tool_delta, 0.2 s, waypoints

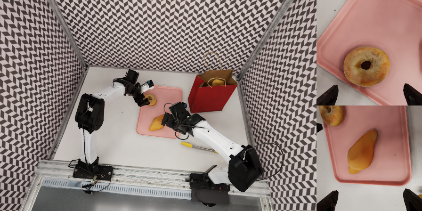R 76 846 384, -29 88 38, 89 39 -24, 93. L -74 898 589, 50 84 23, 42 -1 -91, 92. Camera 975, 1 86 51, 100 -1 0

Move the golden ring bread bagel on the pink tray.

R502499500501500500501 L500500500500500500501
